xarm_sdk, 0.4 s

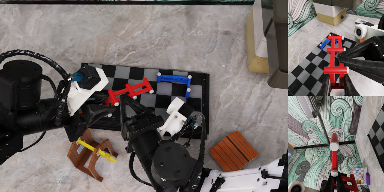R 271 35 198, 88 46 4, -2 14 -99, 4. L 268 73 188, 43 -78 -46, -89 -46 -5, 21. Camera -24 -11 731, 50 1 -87, 1 -100 -1
right.set_servo_cartesian([271.3, 34.6, 197.6, -87.4, 7.6, -62.0])
right.set_gripper_position(41)
left.set_servo_cartesian([267.6, 72.8, 188.3, -173.9, -62.5, -68.2])
left.set_gripper_position(194)

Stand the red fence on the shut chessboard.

right.set_servo_cartesian([273.0, 28.4, 203.2, -85.0, 18.7, -61.6])
right.set_gripper_position(0)
left.set_servo_cartesian([273.5, 65.8, 197.9, -163.8, -72.1, -78.9])
left.set_gripper_position(0)
